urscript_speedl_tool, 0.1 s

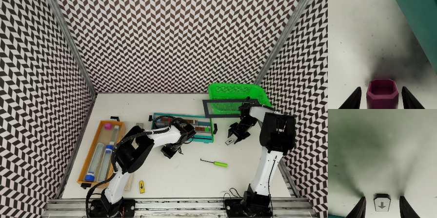R 412 869 483, -23 96 -15, 56 0 -83, 42. L 31 855 403, -20 97 17, 62 -1 78, 53. Camera 883, 0 77 63, 100 -1 0

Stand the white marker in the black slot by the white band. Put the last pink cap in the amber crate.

speedl(in_tool([0.000, 0.000, 0.000, 0.00, 0.00, 0.00]), a=5) # right
rq_move(149) # right
speedl(in_tool([0.000, 0.000, 0.000, 0.00, 0.00, 0.00]), a=5) # left
rq_move(116) # left
